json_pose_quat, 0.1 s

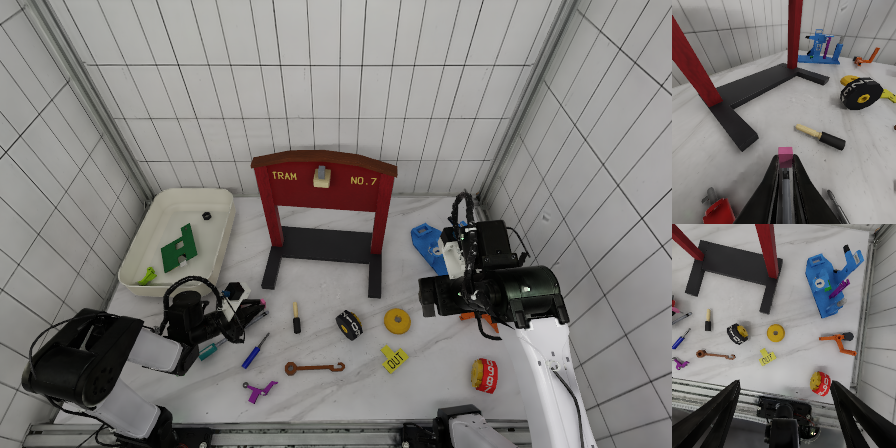R 211 -277 279, 47 7 -88, 15 -99 -1, 92. L 298 133 62, 57 -76 -32, -80 -60 0, 13. Camera -120 -62 880, 64 0 -76, 0 -100 0
{"right": {"position": [0.211, -0.277, 0.279], "rotation": [0.021, -0.967, -0.071, -0.242], "gripper": 0.092}, "left": {"position": [0.298, 0.133, 0.062], "rotation": [0.261, 0.728, -0.362, 0.520], "gripper": 0.013}}

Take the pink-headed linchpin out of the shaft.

{"right": {"rotation": [0.021, -0.968, -0.071, -0.241]}, "left": {"position": [0.297, 0.135, 0.067], "rotation": [0.263, 0.733, -0.360, 0.513], "gripper": 0.000}}
